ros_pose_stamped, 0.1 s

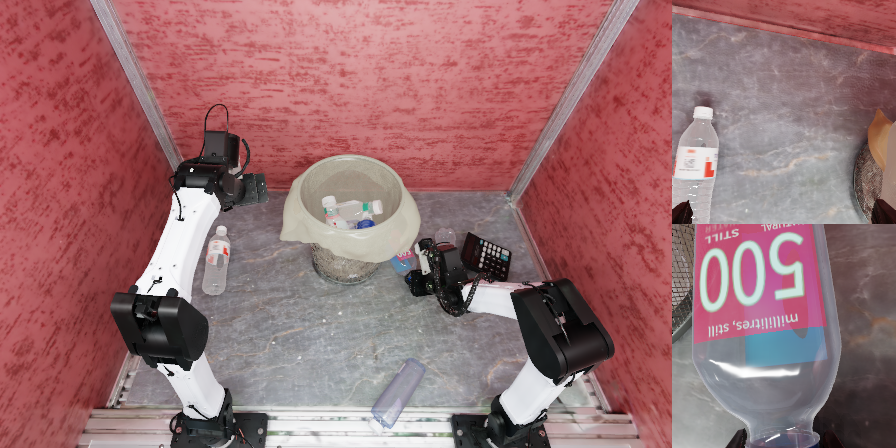R 379 -167 31, 58 31 -76, 25 -95 -19, 31. L 459 282 284, 62 3 -78, 15 -99 8, 89. Camera -112 55 880, 63 0 -78, 1 -100 0
right_pose: {position: {x: 0.3787, y: -0.1672, z: 0.0308}, orientation: {x: -0.932, y: -0.090, z: -0.323, w: 0.134}}
right_gripper: {position: 0.0314}
left_pose: {position: {x: 0.4591, y: 0.2824, z: 0.2845}, orientation: {x: 0.941, y: 0.085, z: 0.328, w: 0.015}}
left_gripper: {position: 0.0890}

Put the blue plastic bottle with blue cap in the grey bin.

right_pose: {position: {x: 0.3763, y: -0.1825, z: 0.0538}, orientation: {x: -0.933, y: -0.087, z: -0.322, w: 0.133}}
right_gripper: {position: 0.0000}
left_pose: {position: {x: 0.4469, y: 0.3024, z: 0.2566}, orientation: {x: 0.956, y: 0.070, z: 0.284, w: 0.021}}
left_gripper: {position: 0.0896}
